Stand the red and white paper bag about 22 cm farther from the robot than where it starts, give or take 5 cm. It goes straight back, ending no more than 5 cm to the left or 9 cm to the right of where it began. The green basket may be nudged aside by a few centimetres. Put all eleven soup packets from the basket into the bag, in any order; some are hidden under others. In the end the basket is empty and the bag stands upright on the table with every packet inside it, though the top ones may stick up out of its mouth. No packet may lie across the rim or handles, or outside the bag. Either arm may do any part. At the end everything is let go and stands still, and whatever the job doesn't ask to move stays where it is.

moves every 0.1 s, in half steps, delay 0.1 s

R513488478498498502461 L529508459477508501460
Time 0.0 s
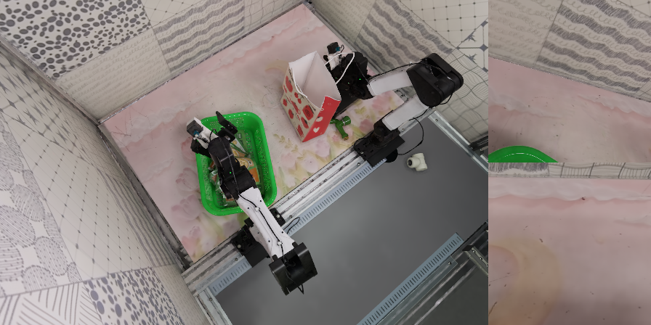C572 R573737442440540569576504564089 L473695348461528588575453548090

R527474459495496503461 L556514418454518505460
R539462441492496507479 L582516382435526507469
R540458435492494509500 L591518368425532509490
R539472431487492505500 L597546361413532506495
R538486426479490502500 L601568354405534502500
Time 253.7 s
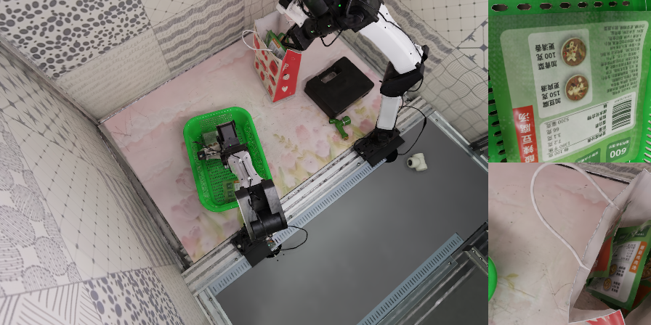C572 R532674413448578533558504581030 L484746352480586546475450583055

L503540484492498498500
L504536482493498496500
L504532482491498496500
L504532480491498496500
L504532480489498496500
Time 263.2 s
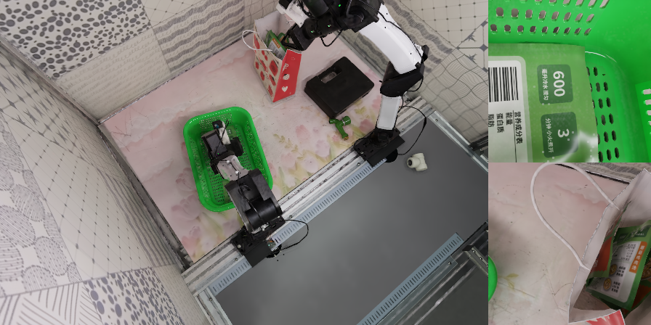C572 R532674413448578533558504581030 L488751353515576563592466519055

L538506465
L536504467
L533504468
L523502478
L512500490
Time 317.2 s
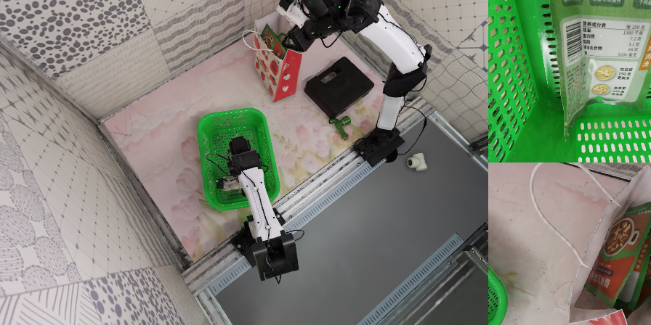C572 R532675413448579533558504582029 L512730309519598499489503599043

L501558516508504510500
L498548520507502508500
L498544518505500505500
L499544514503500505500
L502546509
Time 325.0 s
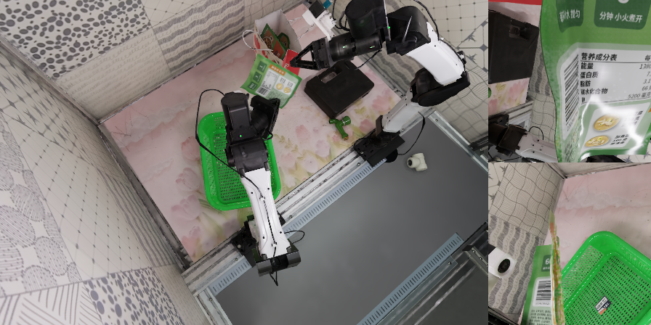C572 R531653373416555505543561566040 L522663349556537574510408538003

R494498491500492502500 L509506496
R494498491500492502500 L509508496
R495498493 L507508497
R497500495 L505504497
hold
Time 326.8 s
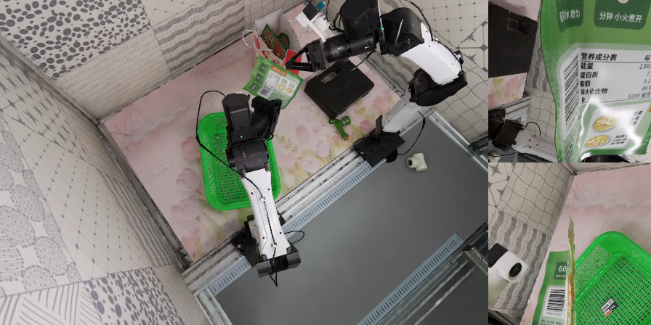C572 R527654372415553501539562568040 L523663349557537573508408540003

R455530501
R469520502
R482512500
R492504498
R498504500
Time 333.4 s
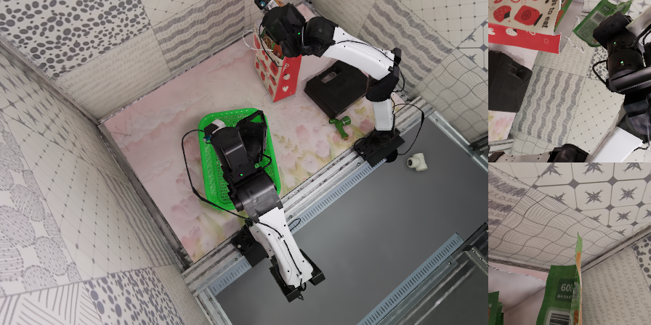C572 R528664435492529595570434526003 L510654332529537588495408539032

hold
hold
hold
hold
hold
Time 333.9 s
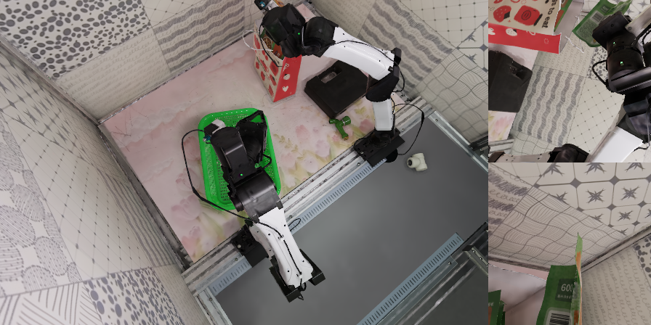C572 R528665435491530595570434527003 L510654332529537588495408539032

R496518507495492487499
R492536517487486475499
R491554525481480463499
R491562531479478457499
R491572531479486463499
R491576523482492470499
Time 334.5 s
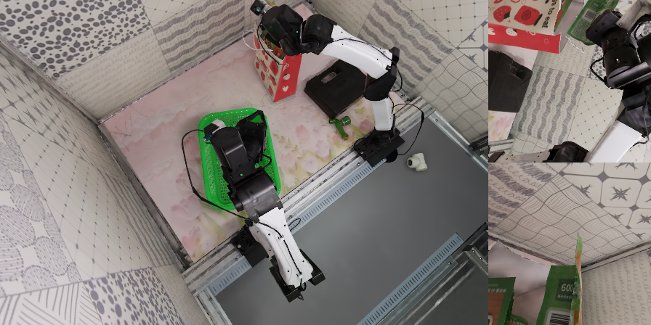C572 R527672437488540591557428539003 L510654332529537588495408539032

R493572515486498479499
R495562513489502483499
R500552518494506491499
R501548523497508495499
R504540521493506505499
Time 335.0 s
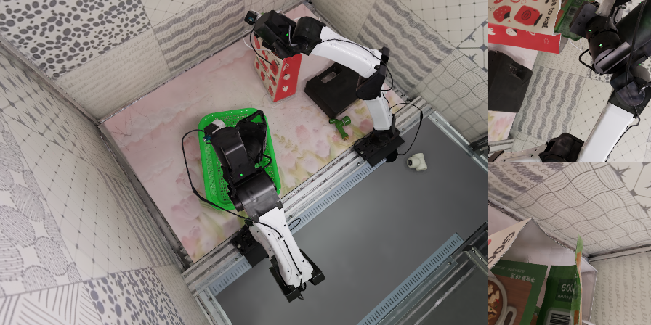C572 R525683439492548587547425545003 L510654332529537588495408539032

R506532522489504514499
R504522521483506523499
R501514515478506526499
R501500513485504521499
R504506511493502513499
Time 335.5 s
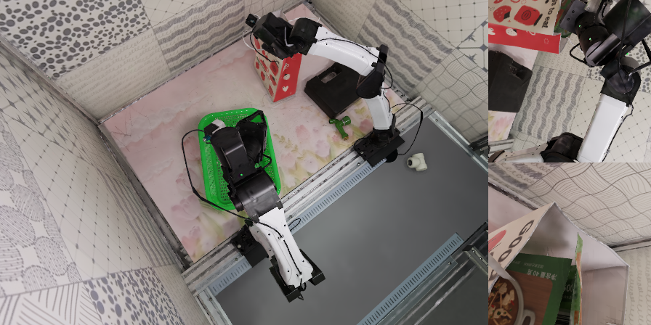C572 R526691441492555583552431550003 L510654332529537588495408539032

R504516509
R505508507
R502488509501502506499
R505484507501502506499
R505484507501502506499
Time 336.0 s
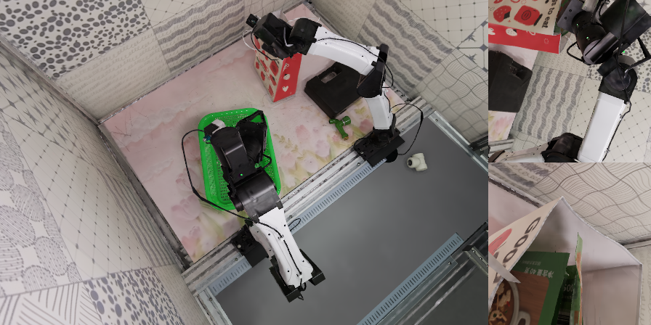C572 R526694441492557582553433552003 L510654332529537588495408539032

R504484509501502506499
R503484507
R503484507
R503484505
R502488502
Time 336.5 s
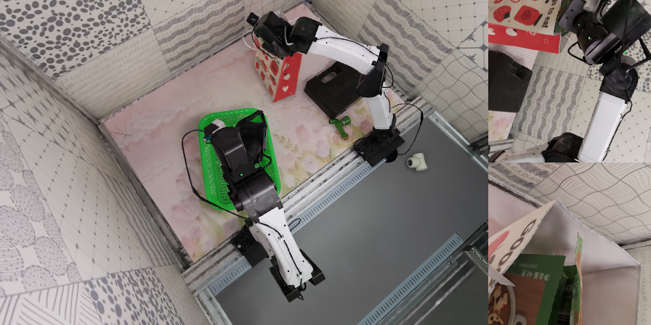C572 R526694442492557582554434552003 L510654332529537588495408539032

R502490500
R502492500
R502494500
R502494500
R502494500
R502494500
R502496500
R502496500
hold
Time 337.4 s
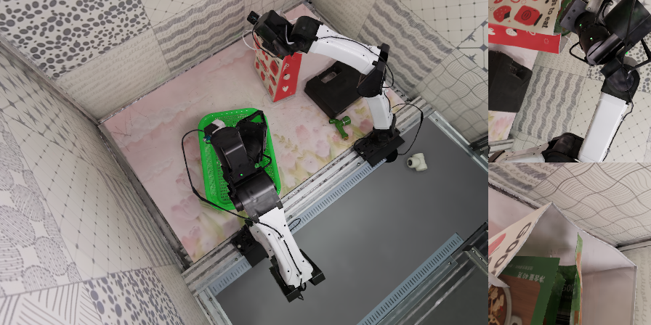C572 R526693442491557582555434552003 L510654332529537588495408539032

hold
hold
hold
hold
R500502500500500498519
R500504500500500498519
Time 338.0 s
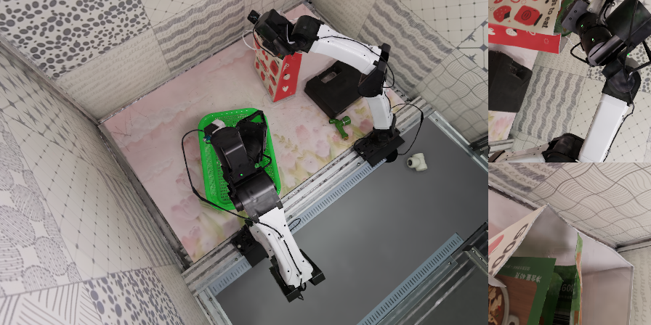C572 R526692442491557582556435551005 L510654332529537588495408539032

R500504500500500498513
hold
R500504500
R502504500
R505480475498498500500
R509456449
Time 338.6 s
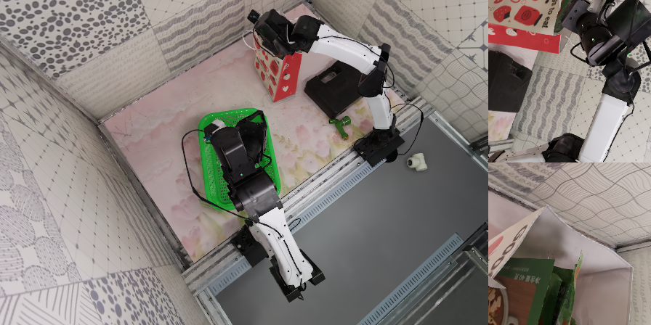C572 R526692442491556582556435551020 L510654332529537588495408539032

R516438432481492514500
R517434418467486530500
R522456415450480534500
R525464413441476539500
R517466410438472544500
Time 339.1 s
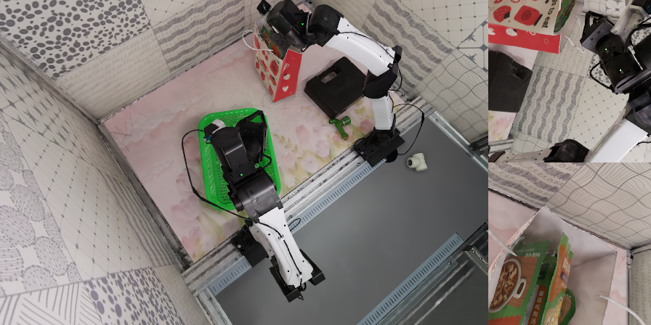C572 R529679432478563575562450561020 L510654332529537588495408539032

R513470409435470546500
R509472408433470545500
R503472407431468545500
R491494425447474530500
R487514446462480514500
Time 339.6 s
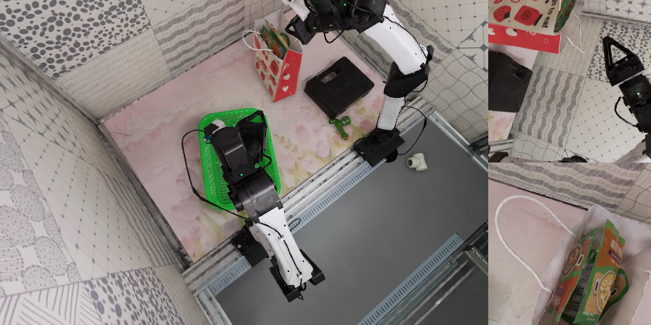C572 R534667418447570548561492579020 L510654332529537588495408539032

R481526465475486503500
R482530478482490498500
R483526482486492497500
R484524486488494498500
R488524491491496496500
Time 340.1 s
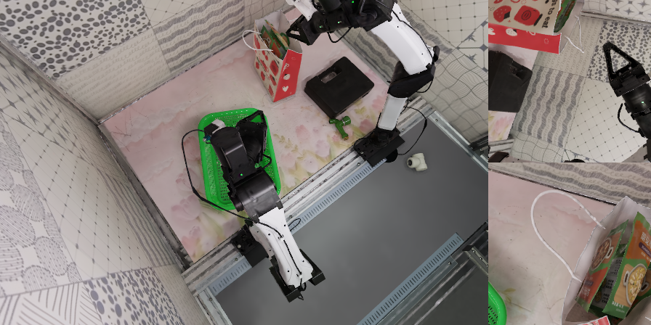C572 R533667414441572538557504582020 L510654332529537588495408539032

R489522496495496495500
R492518498
R496512501
R500504502
hold
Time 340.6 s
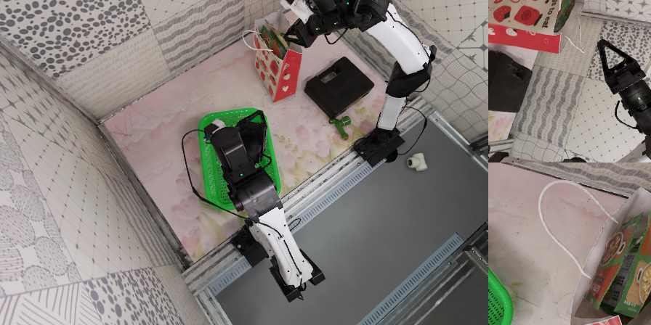C572 R532670413442574534556506583020 L510654332529537588495408539032

hold
hold
hold
hold
hold
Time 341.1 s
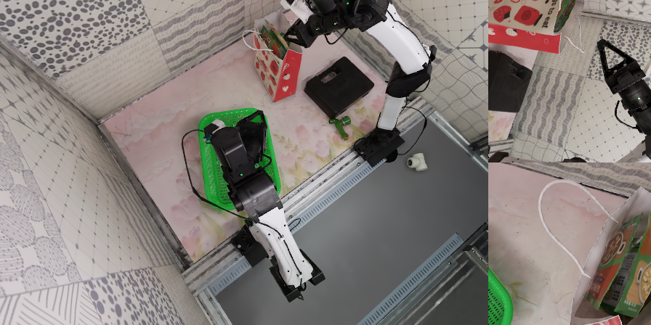C572 R532670413442574534556506583020 L510654332529537588495408539032

hold
hold
hold
hold
hold
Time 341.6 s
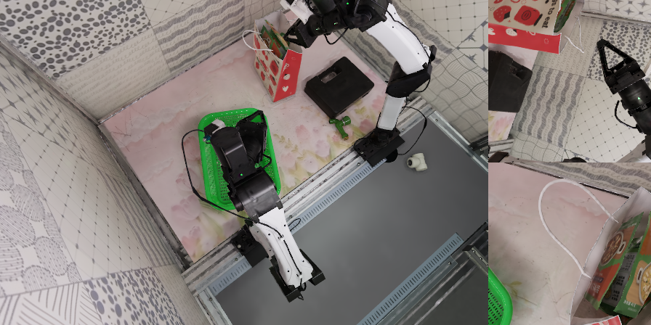C572 R532670413442574534556505583020 L510654332529537588495408539032

hold
hold
hold
hold
hold
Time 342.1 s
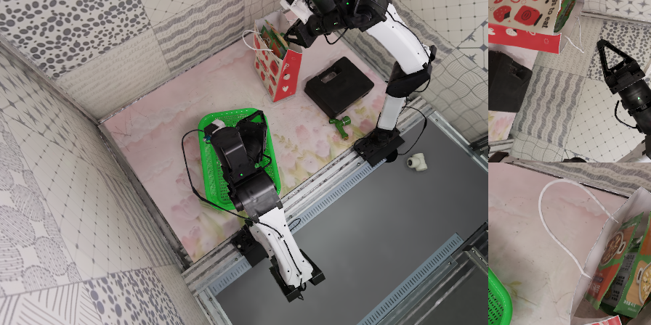C572 R532670413442574534556505583020 L510654332529537588495408539032

done
